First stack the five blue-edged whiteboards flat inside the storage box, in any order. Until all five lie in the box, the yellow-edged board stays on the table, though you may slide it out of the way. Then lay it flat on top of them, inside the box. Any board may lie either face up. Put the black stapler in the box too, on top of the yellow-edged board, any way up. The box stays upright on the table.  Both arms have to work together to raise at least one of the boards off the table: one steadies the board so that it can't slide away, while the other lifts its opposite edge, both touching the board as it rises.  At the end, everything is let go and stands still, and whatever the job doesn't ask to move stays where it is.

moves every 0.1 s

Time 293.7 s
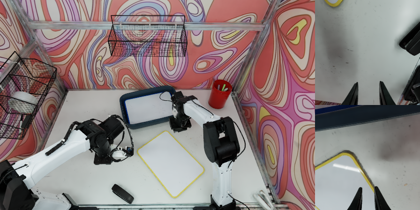C550 R524710381485599505598515512020 L445693333496600509504509400030

R510491479495489505500 L532497501504517497500
R510491478495489506493 L538498501504518496506
R510491477495488506493 L541499502504519496506
R509490478495489506500 L538500503504518496500
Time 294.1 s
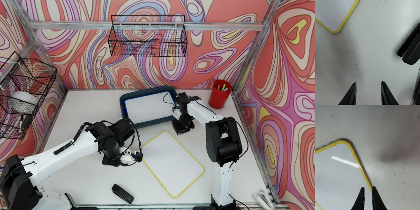C550 R527710377482598499596518523013 L456693333501599511486511402035

R509490479495489507500 L541505503505519496506
R509491477495488507500 L542508505505519495506
R508491477495489507500 L544509507505518495500
R508491477495489507495 L547512508506519495508
